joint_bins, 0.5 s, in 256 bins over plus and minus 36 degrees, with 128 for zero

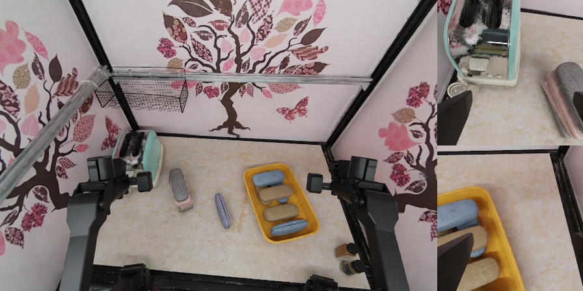R joints -9 70 77 -55 -1 -4, 324 -351 276, 67 -8 -74, -8 -100 4, 85. L joints 10 62 76 -59 0 0, 285 353 291, 70 12 -70, 16 -99 0, 86. Camera -43 18 885, 64 4 -77, 6 -100 0

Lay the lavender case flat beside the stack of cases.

126 120 122 131 132 140 253 128 128 128 128 128 128 255
